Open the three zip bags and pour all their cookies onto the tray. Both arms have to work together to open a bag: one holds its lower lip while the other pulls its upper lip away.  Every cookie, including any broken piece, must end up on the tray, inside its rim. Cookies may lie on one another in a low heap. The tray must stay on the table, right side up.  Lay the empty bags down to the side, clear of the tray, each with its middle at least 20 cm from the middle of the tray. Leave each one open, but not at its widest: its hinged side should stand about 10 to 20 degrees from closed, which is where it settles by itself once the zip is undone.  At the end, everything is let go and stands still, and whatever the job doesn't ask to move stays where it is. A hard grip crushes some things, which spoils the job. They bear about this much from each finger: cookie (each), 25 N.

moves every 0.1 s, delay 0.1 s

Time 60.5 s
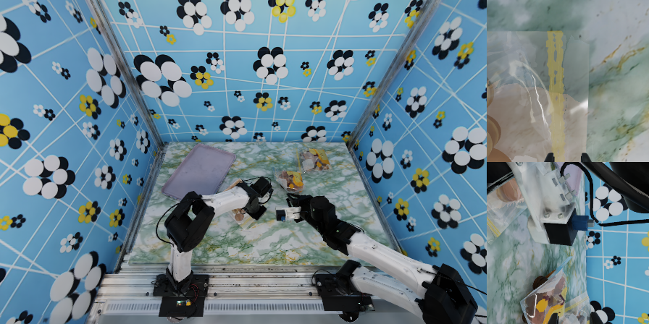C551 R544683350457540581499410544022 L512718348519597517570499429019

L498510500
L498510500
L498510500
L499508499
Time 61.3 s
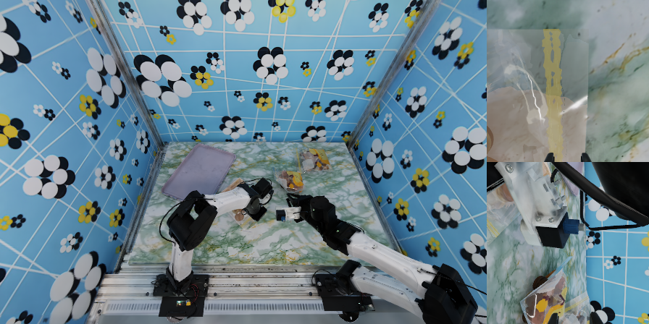C551 R544683350457540581499410544022 L513720348518597516570499428019

L498502500
L498502500
L498502499
L498502499
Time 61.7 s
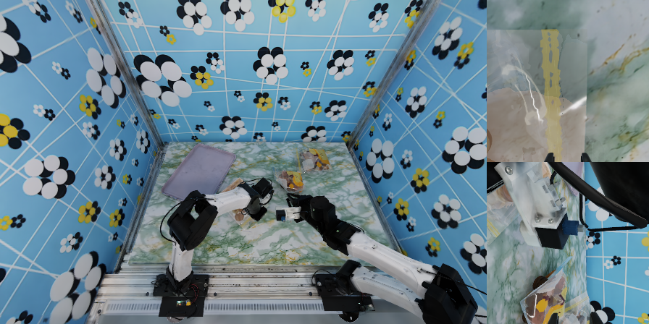C551 R544683350457540581499410544022 L513720348518597516570499428019

L498502499
L498501499
L498502499
L498502499
L498501500
L498501500
L499501500500499500481
L499501500500499500481
L500499500500500499494
hold
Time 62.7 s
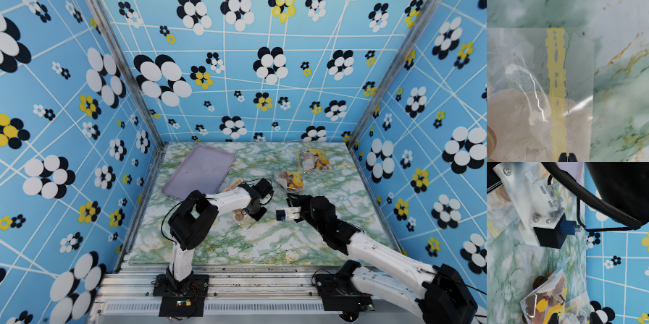C551 R544683350457540581499410544022 L512721349516597516570500429002

L500499498
L500499498
L500499498
L500499498
L500498498
L500496498
L501487497498500498498
L502476497497501497498
R499500499 L503457497494502493498
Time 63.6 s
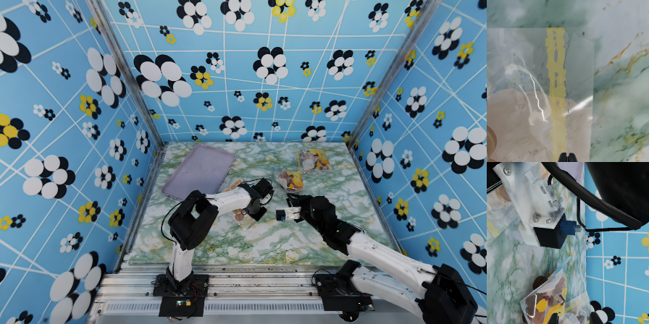C551 R544683350457540581499410544022 L512721349516597516570500429002

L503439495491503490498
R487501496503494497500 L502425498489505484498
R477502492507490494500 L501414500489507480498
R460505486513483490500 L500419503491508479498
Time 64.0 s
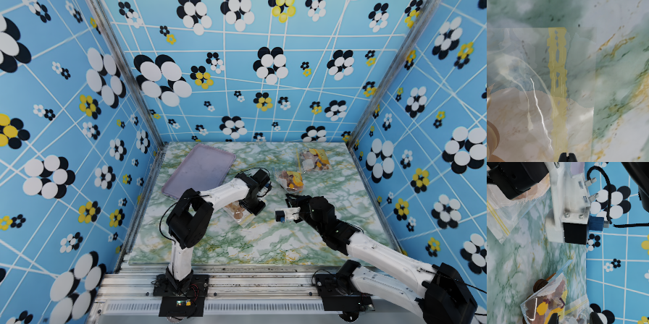C551 R541683349454539580497410543022 L510711349520598503570487430002

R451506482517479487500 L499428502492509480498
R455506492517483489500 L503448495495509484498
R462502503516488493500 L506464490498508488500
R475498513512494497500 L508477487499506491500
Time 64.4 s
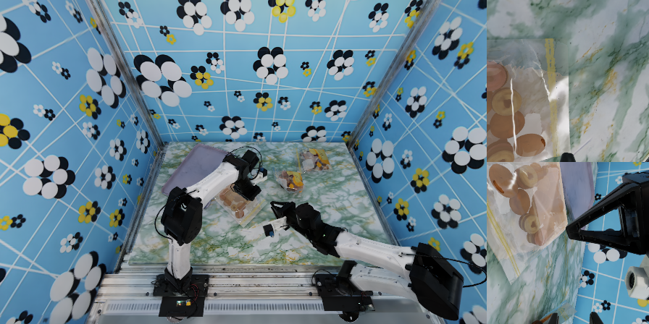C551 R527687343443538572480408533022 L508696354533594496566474430000

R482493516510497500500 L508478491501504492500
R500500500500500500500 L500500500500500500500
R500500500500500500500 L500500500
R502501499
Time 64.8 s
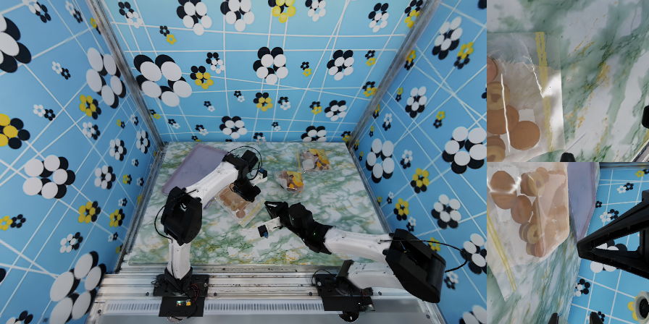C551 R522692345441537572474407527022 L508695352534594491564470430000

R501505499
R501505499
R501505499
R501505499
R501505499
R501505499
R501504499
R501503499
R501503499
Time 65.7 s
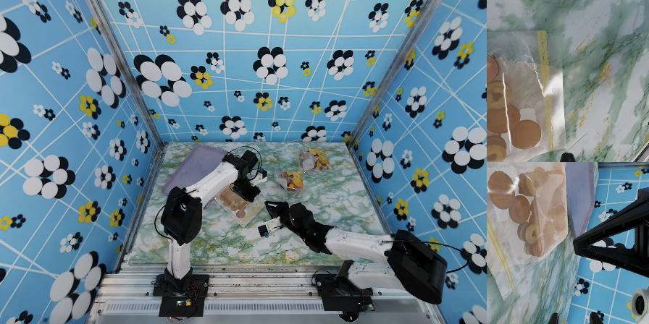C551 R522691345441537572475407527022 L508696352533594492565471430000

R501503499
R505500494 L500499500500500499520
R509496490 L500499500500500499520
R516490481 L500501499501500501513
R520484477 L501502498503500502500
R518487481 L500502499504499502500
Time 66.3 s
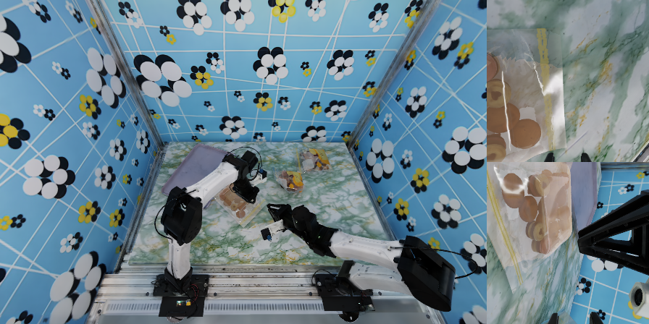C551 R524691342441538571473408527022 L508696351533594491565471430019

R516494485 L500506497509498505500
R514501488498502497500 L501506497514498507500
R511504491498502497500 L502505497518497507500
R508502496 L502502503519496506500
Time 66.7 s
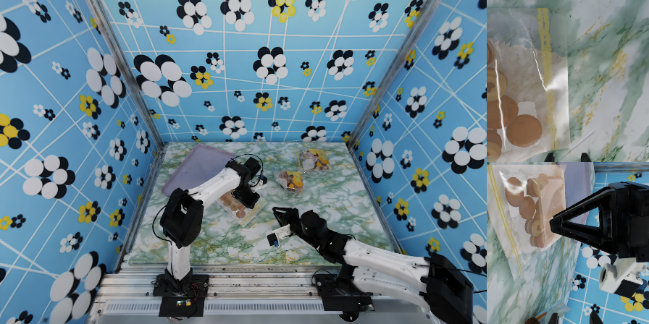C551 R529686336439536571475407526022 L506702347524597495567479429019

R505502500 L501500508518495504500
R503501501 L502499512515495502500
R503499501 L503499512512495500500
R502498501 L504499511511496499500
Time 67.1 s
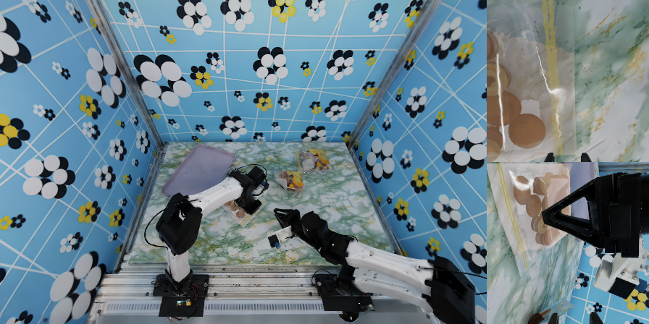C551 R530687335441538571473407527022 L506705346518598507569493428019

R502498501 L504498509509497499500
R501498501 L504496508508498498500
R501498501 L505494508507499498500
L504493507505499497500
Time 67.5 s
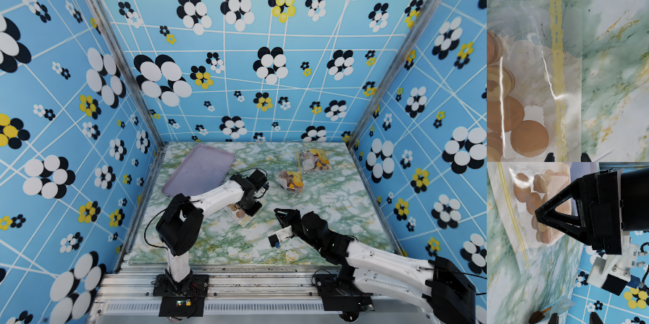C551 R530687335441538572473408527022 L506708347516598512570497429019

L504492506505499497500
L504492506504499497500
L503492505504499498500
L503491505504499498500
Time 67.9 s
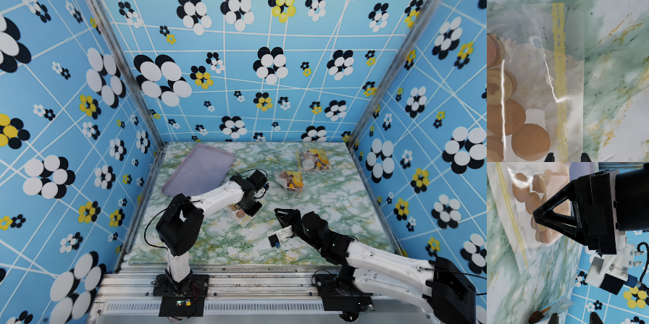C551 R530687335441538572474407527022 L506708347516598513570498429019

L503491505504499498500
L503491504503499498500
L503493503502500498500
L502496502
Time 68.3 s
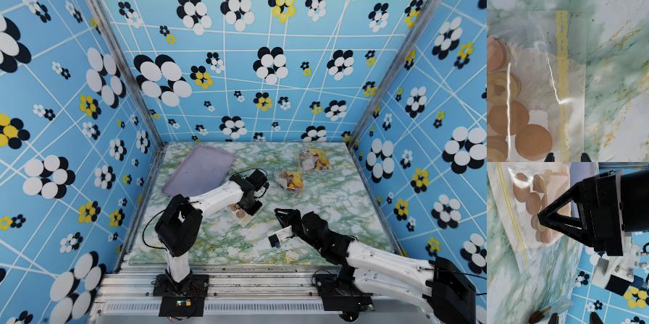C551 R531687335441538572474407527022 L507707348517597515571499430019

L502498502
L502498501
L502498501
L502498501
L501498501
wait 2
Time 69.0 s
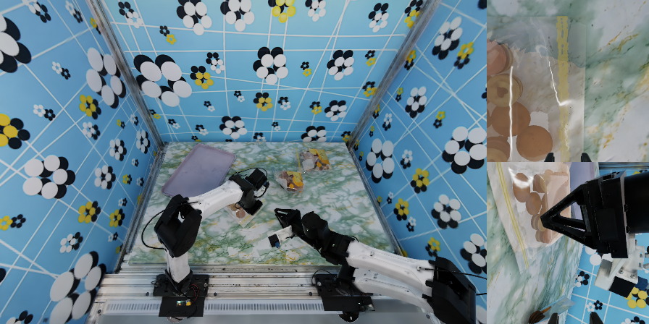C551 R531687335441538572473407527022 L507706348518597516571499430019

hold
L502507501
L504513503
L506523504
L506531504
L504538503498500503500
